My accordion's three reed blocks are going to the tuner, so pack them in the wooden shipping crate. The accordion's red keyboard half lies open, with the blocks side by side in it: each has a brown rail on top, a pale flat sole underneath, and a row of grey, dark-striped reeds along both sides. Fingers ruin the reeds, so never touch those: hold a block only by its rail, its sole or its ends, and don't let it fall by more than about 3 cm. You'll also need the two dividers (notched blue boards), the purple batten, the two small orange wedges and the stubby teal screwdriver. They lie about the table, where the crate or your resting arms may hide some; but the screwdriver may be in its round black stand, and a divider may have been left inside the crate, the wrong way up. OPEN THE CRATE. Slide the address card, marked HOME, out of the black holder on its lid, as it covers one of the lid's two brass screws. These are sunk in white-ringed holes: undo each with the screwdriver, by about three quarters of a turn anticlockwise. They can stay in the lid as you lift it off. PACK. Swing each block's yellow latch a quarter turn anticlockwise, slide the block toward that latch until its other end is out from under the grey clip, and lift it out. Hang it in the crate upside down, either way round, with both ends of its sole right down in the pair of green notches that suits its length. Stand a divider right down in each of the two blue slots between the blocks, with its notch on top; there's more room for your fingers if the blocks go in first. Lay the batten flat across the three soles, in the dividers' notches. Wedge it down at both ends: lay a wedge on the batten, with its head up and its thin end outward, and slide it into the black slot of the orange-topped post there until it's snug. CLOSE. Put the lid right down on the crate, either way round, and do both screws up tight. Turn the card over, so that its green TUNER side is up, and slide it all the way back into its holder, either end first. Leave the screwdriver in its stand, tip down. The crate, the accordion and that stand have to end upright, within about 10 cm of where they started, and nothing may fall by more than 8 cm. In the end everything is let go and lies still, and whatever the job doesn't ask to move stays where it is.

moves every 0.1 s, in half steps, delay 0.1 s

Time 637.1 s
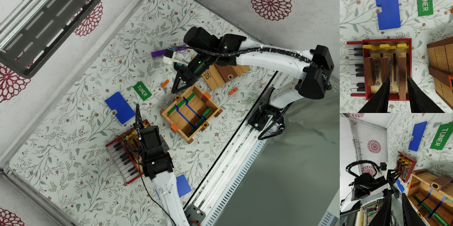C580 R505699300436547439529588538019 L480730259476591535584501555035

L505476512521496509500
L503478510519496507500
L505482506519496507500
L505480506519498507500
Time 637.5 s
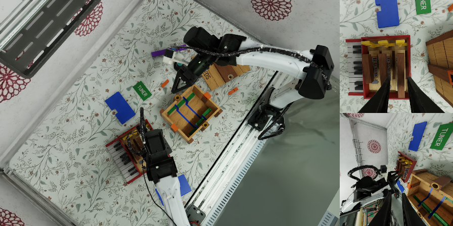C580 R505699300436547439529588538019 L482731258475589537584501554035

L507480508519498507500
L502478511518496506500
L499476514518496506500
L496476517517496504500
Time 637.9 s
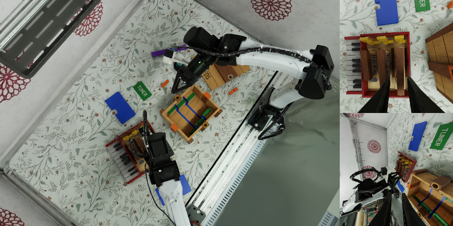C580 R505699300436547439529588538019 L484732256474589539584501554035

L496476517515496505500
L496476517515496505500
L496476517515496505500
L496480514514498504500
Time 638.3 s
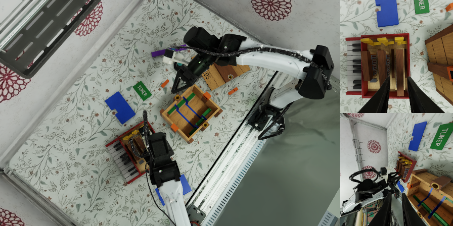C580 R505699300436547439529588538019 L483731257473588540584501555035

L498486510510498502500
L498494504
hold
hold
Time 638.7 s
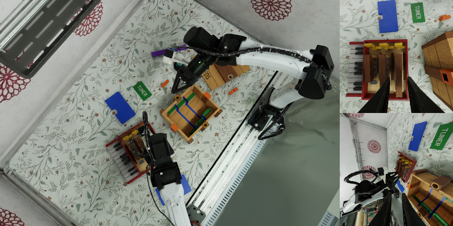C580 R505699300436547439529588538019 L483729259471585545583499555035

hold
hold
L500510503499500498493
L498518504500500500493
L497524505
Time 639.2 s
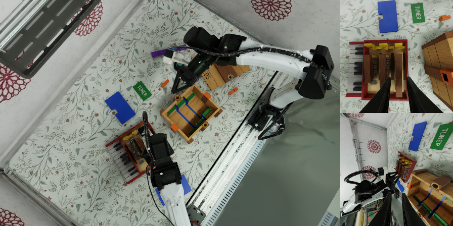C580 R505699300436547439529588538019 L483729259471585545583499556031

L497528505
L498524507
L498528507
L497530505
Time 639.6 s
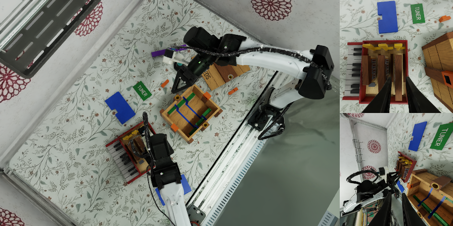C580 R505699300436547439529588538019 L483730259471584546583498556029

L495534504
L497528503
L498522501
L498518501
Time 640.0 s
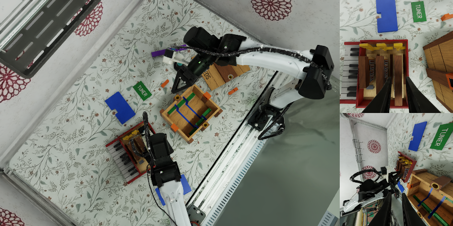C580 R505699300436547439529588538019 L483732260471584546583498556029

L497518500
L499518498
L499518498493500498500
L497516497
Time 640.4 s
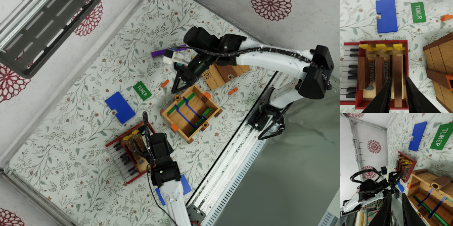C580 R505699300436547439529588538019 L483733260471584546583498556029

L499508498
hold
hold
hold
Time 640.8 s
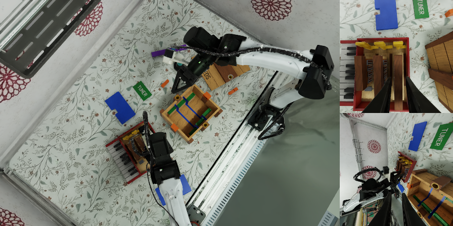C580 R505699300436547439529588538019 L483735260472585544583499556029

L500498500500502500479
L500498500500502500479
L500498500500502500489
L501498502500502500493
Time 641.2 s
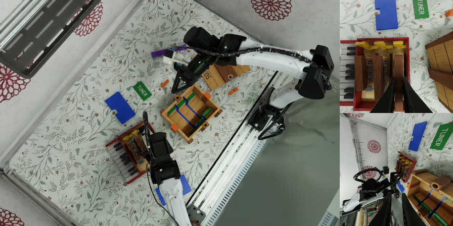C580 R505699300436547439529588538019 L483735260472585544583499556016

L501498502500502500493
L501498502500502500493
L498498504
L497498508
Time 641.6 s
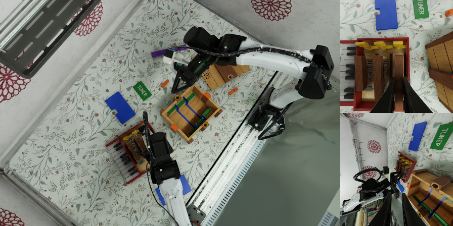C580 R505699300436547439529588538019 L483735260472585544583499555016

L496498511
L495500515
L493500516
L491500521
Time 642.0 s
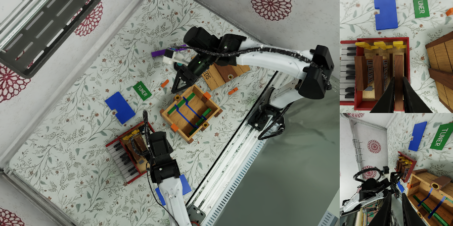C580 R505699300436547439529588538019 L483735260472586543583500555016

L493500519
L493500516
L495500515
L495500515
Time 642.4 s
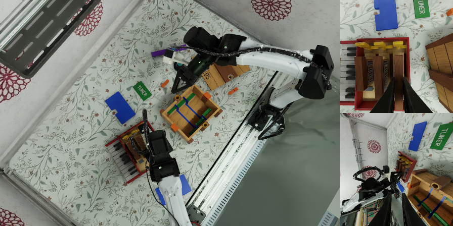C580 R505699300436547439529588538019 L482735261472586543583500555016

L493500514
L493500514
L495500512
L495500512
L496500511
L498500507
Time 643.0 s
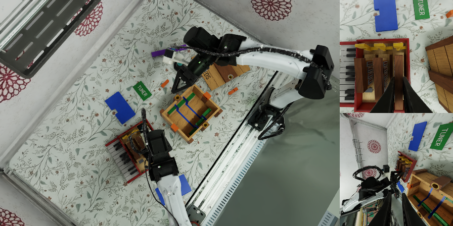C580 R505699300436547439529588538019 L482735262472586543583499555016

L500500506
L500500506
L500500506
L500500506
L500500506
L500500506
L500500506
L500500506
L500500506
L496500511
L495500515
L495500515
L496500511
L500500506
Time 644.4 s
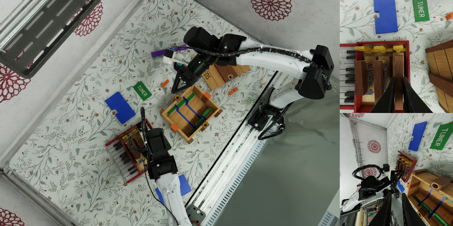C580 R505699300436547439529588538019 L481735263472586544583499555016

L500500506
L500500506
L500500506
L500500506
L500500506
L500500506
L500500506
L500500506
L500500506
L500500506
L500492503
L500484503
L500466503500500500490
L498450501
L500426500
L502408499
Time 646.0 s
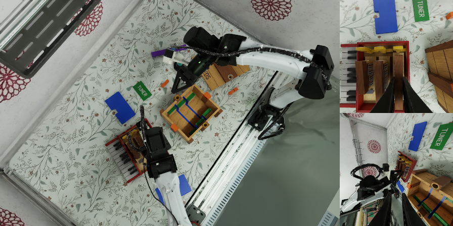C580 R505699300436547439529588538019 L481733263473587542584500555016

L503396500515496490490
L506388500526492481490
L508400503536490472490
L514418504541488465490
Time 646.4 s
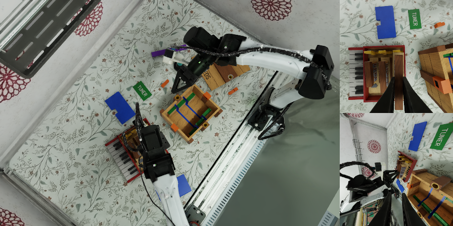C580 R505699300436547439529588538019 L480723264478586545583493555016

L519434507541488459490
L525446508542488456490
L530454504539490453490
L532454504541490452490
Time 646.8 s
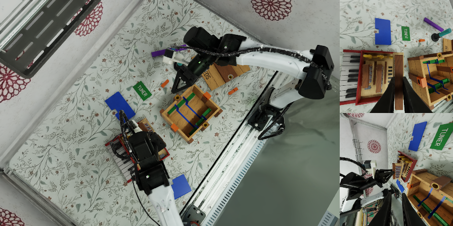C580 R505699300436547439529588538019 L480716266488579560577469556016

R499498493492500507506 L531448505542490454490
R497496484485502510506 L531444508545490454490
R498496473479502515510 L530442511545492454490
R498486464473502521507 L529440512546492452490
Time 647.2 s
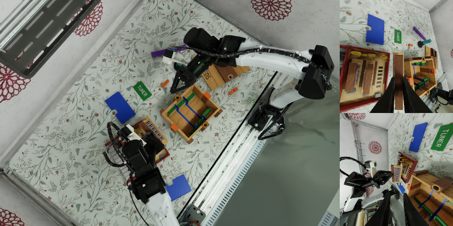C580 R504700300435545439529589535026 L481713267499569572565445553016

R496472461472502526510 L529438512546492452490
R493464464472502529507 L528434511546492452490
R491462468474502528509 L528430511548492454490
R492462470475502529506 L526428512548494454490
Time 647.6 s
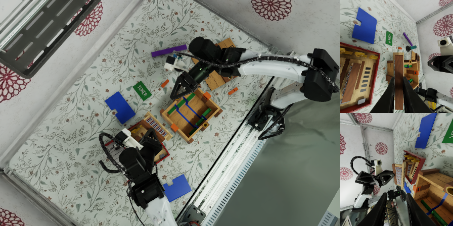C580 R504702294430532436523595523039 L483710269507555583548425546016

R492462470475504529509 L525426510550494454490
R495460470477504528506 L525424510550494454490
R495458473478504530505 L523422509550494457490
R493458477479504528500 L521418509549494458490
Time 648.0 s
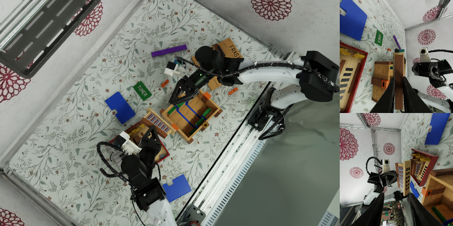C580 R503700289427518434514598510049 L485707271511537592527409533016

R494468487484506524500 L518426506541496468490
R493478492487506519500 L517434504536498472490
R493484495487508516500 L518444503532498473490
R495488494488508513500 L517454501531498471490
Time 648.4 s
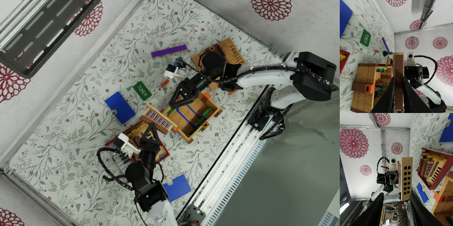C580 R502696285425505434505600502051 L485700273510518598512402517016

R497492497491506511500 L516462500525500476490
R498494501494506508500 L516462500524500479490
R501494504497506505500 L517458498524498479490
R501500504497506503500 L516464497518500484490
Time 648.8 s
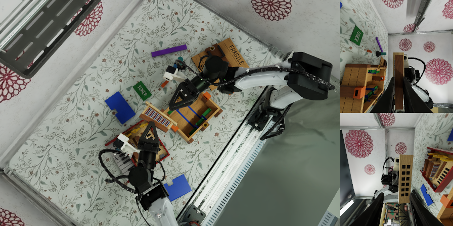C580 R501694284425499434500600498051 L485698274510508599502400508016

R501506504 L515470495514500488490
R501506504 L510474494510500494490
R501506504 L510482494508500493490
L510488494506500495490
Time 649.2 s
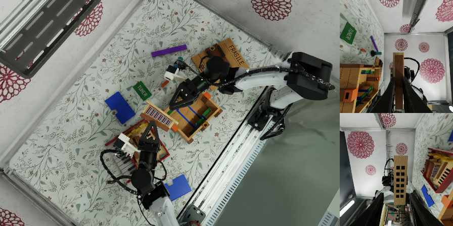C580 R501694284424498435499600497051 L486695274510502599498400502016

L510490494503500495490
L509492495
L507490496
L505488496
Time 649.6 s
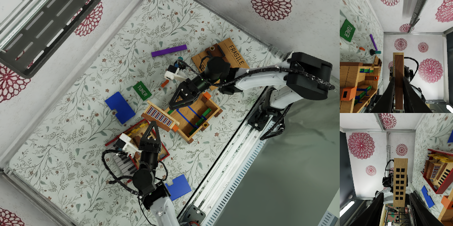C580 R501694285423497436499600497051 L487695274511501599495400502016

L502486496
L500488497
L499494498
hold
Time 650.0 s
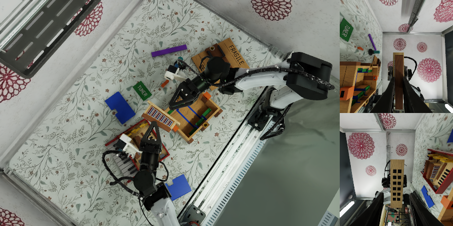C580 R501695285423497436499600497051 L488694274511500599495400500016

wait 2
R489500491502500499496
R483500483
R480500483
R477494488
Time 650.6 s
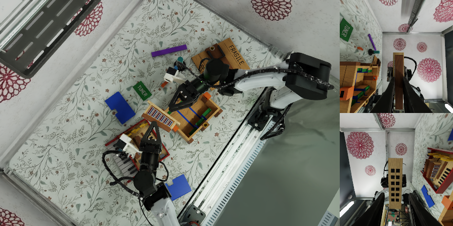C580 R501696282424498435500600496047 L488694273511500599495400500016

R474486494
R474484494
R475484492
R476486494
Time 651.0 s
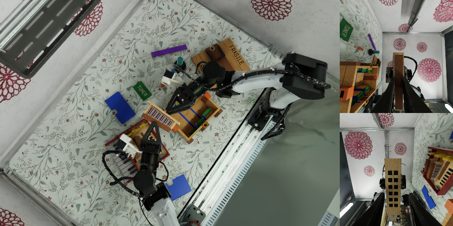C580 R498696280424499435501600496047 L488694273511500599495400500016

R476486494
R478486495
R483486499
R489486502
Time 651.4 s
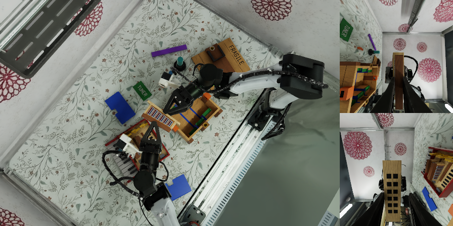C580 R496696279424499435501600496047 L488694273511500599495400500016

R490486503
R491486502
R491486502
R493488501
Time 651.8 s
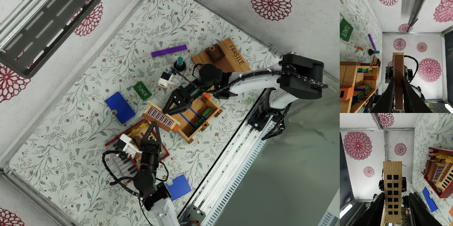C580 R495696279423499436501600496047 L488694273511500599495400500016

R496492501
R497496500
hold
hold
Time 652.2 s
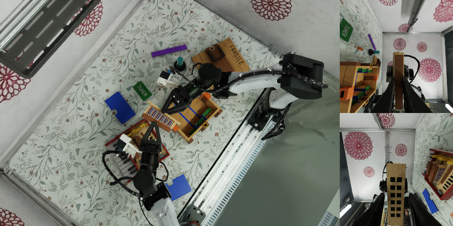C580 R495695279423498436500600497047 L488694273511500599495400500016

hold
R502498499500500500473
R500498500500500500473
R500498500500500500486
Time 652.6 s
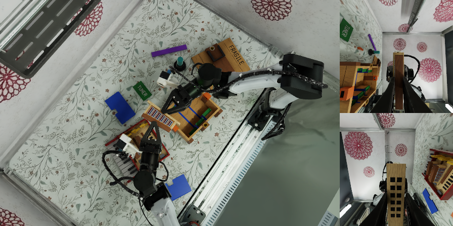C580 R494695279423498436500600498033 L488694273510500599496400500016

R500500500500500500490
R500500500500500500490
R500500500500500500490
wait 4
L501500502500500500515
L501500502500500500515
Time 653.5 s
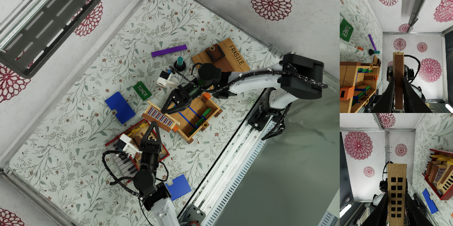C580 R494695279423498436500600498031 L488694274510500599496400501017

L500500500500500500512
R502496499
R502494499
R502494499
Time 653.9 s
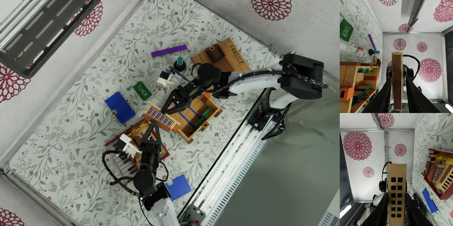C580 R494696279423499436501600497031 L488694274510500599496400501029

R500494500 L497500481
R501494502 L494500463
R501494502 L493514448491502511500
R501496502 L493532443480506520500
R503500500506500498490 L496550456467510529500
R506502500509500492490 L501572470458512531500
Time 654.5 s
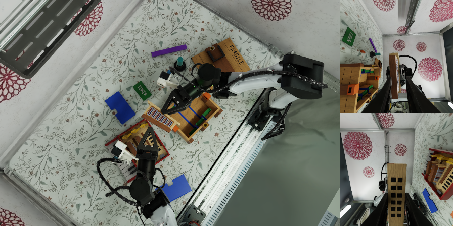C580 R494695279423499436501600498031 L484691267508501600503400501029

R510506499517502486490 L503580482452514533500
R513504500521502482490 L501578483453514535500
R516508500526504478490 L500576479452514536500
R516522500528504471490 L499576474452512536500
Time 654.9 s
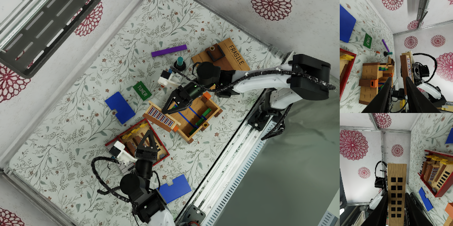C580 R495695280422508437505600506031 L482698266511521597522404519029

R520536499531504466490 L496576474453510538500
R521542500533504461490 L493578474453510538500
R527544501536504459490 L493580474450510537500
R530542501539504456490 L491580474450510537500
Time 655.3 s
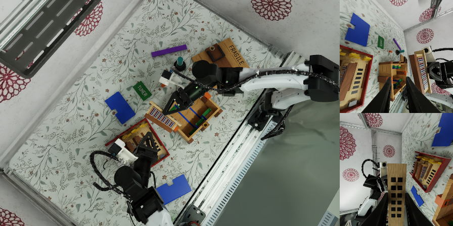C580 R497697280423526442518596520031 L480704264508540591542416534029

R535544501540504455490 L494582471449510536500
R539544503542506454490 L497582471449510536500
R544546505542506454490 L495578470449510536500
R545546506542506454490 L492576470450508537500
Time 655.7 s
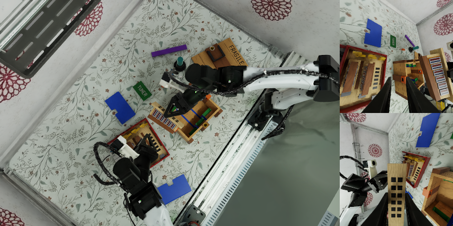C580 R499700279429550451534586538031 L478711262501558581559434546029

R543546510543506452490 L490574469450508537505
R542550512542508451490 L488572468449508539505
R543556513542508448490 L487568469449508539500
R547558515542510448490 L485566468450508540500
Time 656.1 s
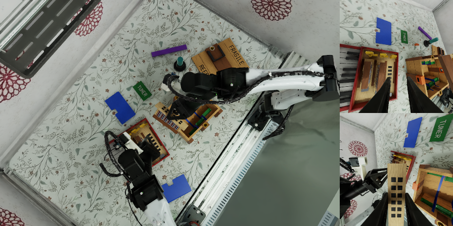C580 R503702279438570465547569554031 L476718261491572569572457554033

R548554516542510448490 L484564466452506539500
R548550516544510449490 L483564465452506539500
R550546518544510449490 L484556466456504532500
R554544520544512449490 L487548469462504527500
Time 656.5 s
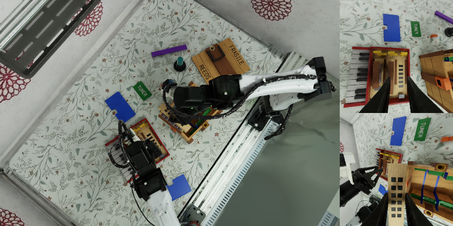C580 R506706279452586481560548565031 L474725259479581555581483556033

R555544521545512448490 L489534472473500518500
R558544524545514448490 L495526475479500510500
R555554524539514453490 L499520477484500503500
R553558528533514461490 L503520479486500502500
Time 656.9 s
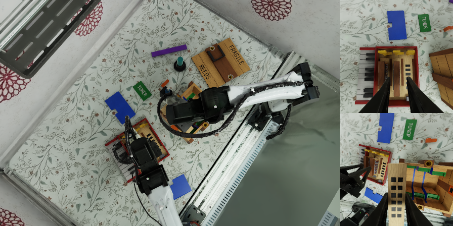C580 R509710279467595500566523571031 L472727258471582549582495556033

R550556528527514467490 L506520482486500499500
R541548526519512476490 L507520481487500498500
R537546521514510480490 L507518484489500496500
R534546518510510481490 L505514488492500497500
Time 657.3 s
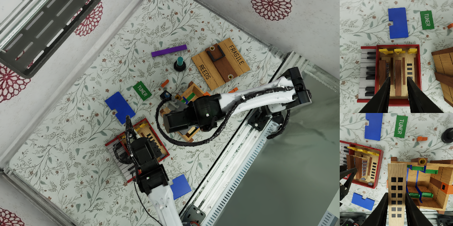C580 R511715281475596510569510571031 L472728257471584546583498556033

R531546515508508482490 L503510492
R529544512508508485490 L503506497
R529544512507508486490
R529544512507506486490
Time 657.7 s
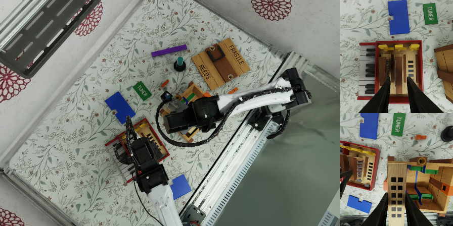C580 R512718281477597511570508571031 L473730256472585544583499556033

R527536513507506486490
R526528512507506486490
R526522512507506486490
R529524512505506485490
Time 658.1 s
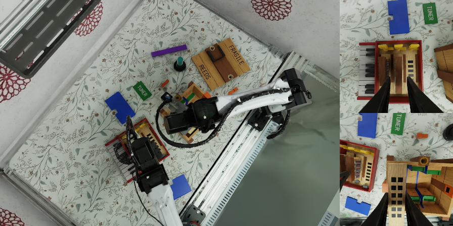C580 R512720281477597511570509571031 L473730256472586543583499556033

R530524514505508485490
R530524514505506485490
R529522512505506485490
R525518510505504488490
R516510507503504492490
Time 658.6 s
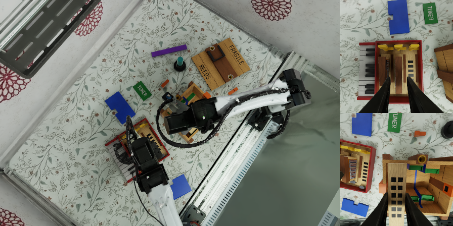C580 R514722282480597513571505570032 L473730256472586543583499556033

R510504505
R504500502
hold
hold
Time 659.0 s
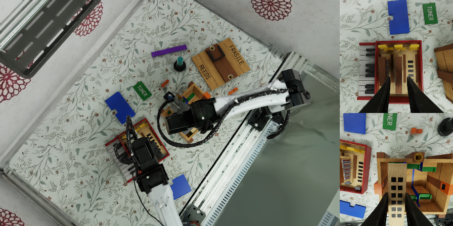C580 R516723283483597514573503569032 L473730256472585544583499556033

L498512504501500502495
R499502498 L495520507501500502495
L494528508
L497524503
R500504500 L499524498
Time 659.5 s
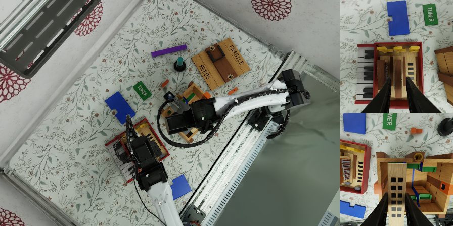C580 R516723283483597514573502569032 L472731258471585544583498556029

R500504500 L499526496
R499504498 L500532494
R497504497 L502530490
R497506497 L501522489
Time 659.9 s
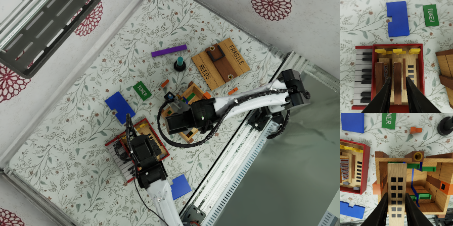C580 R516724283484598515573502569032 L471733259471584545583498556029

R496508498 L501516489
R496508498 L501514489
R494508500 L502514487
R494508500 L502516487
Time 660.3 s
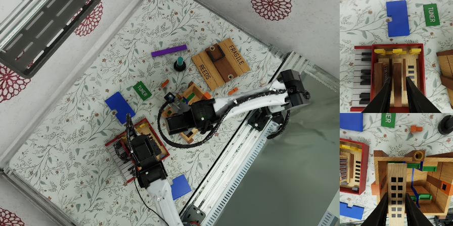C580 R517725283484598515572501569032 L471734259471584545583498556029

R493506498 L502512487
R493502498 L501508492
R493502498 L499502496
R494500500
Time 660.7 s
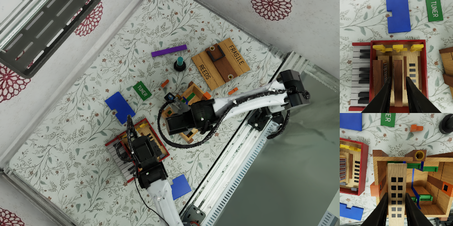C580 R516726283484598515572501569032 L472736257472585544583499556029

R494500500
R496500498
hold
hold
